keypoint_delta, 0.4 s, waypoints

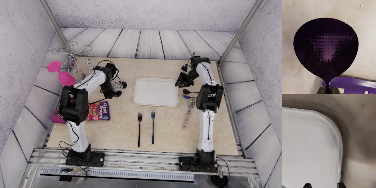R 256 880 592, -49 87 -1, 87 49 -6, 28. L -194 858 491, -1 100 0, 41 0 -91, 4. Camera 927, 0 86 51, 100 0 0

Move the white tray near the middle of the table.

R500446488498499506507502507 L530509547490499502508499497
